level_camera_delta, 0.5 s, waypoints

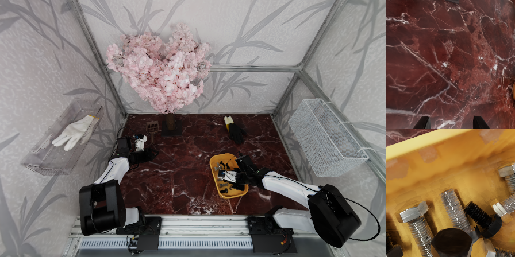R 203 838 324, -39 89 25, 21 -18 96, 15. L -207 756 440, 54 65 55, 80 -59 -9, 33. Camera 880, 1 77 63, 100 -1 0

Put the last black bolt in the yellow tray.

R503439502500500500511 L500500500500500500501
